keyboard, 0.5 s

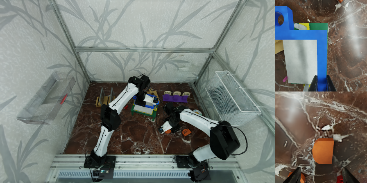R 249 821 328, 1 100 0, -47 0 88, 64. L 51 699 452, 25 97 -3, -29 4 -96, 12. Camera 886, 1 77 64, 100 -1 0

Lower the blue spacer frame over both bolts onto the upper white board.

R> f25 L> f42 s2 k1 j1 x12
